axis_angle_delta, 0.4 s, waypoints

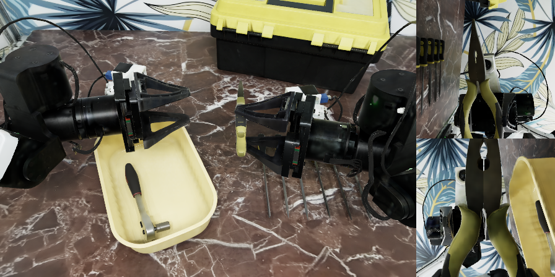R 276 -52 152, 31 94 -12, -17 -7 -98, 58. L 306 43 164, 27 -96 -9, 10 -6 99, 50. Camera -9 -10 481, 63 3 -78, 3 -100 -1

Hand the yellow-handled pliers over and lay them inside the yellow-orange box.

right position: -0.1 0.8 2.9; rotation: 0.44 -0.85 0.31 9.7; gripper: 1.7
left position: -0.1 -0.2 1.6; rotation: -0.59 -0.77 -0.26 5.4; gripper: 5.0
